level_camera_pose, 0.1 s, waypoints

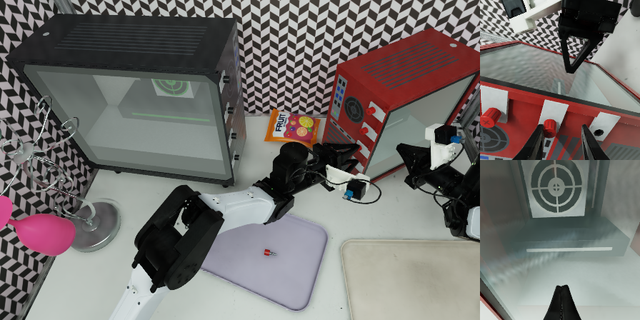R 344 574 471, -46 11 88, 89 2 46, 0. L 223 564 452, 91 3 42, 10 95 -28, 38. Camera 725, -6 78 62, 100 8 0
R586643368454511588589502546000 L556641363591503542510595472038

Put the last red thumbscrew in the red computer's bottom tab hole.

R586643368454510588589502546000 L541641355595513530507581442038
